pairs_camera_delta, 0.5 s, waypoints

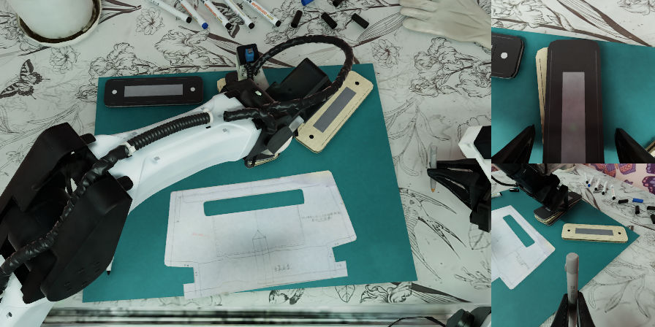R 276 11 652, -72 -29 63, 58 -75 31, 8. L 10 -77 765, -11 -20 97, 98 -18 8, 77. Camera 712, 0 -39 -92

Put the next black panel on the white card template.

R: position x=+0 y=+0 z=+0 grip=-8 | L: position x=+4 y=-10 z=-16 rotation rx=+1.6 ry=+1.7 rz=-0.1 grip=-33
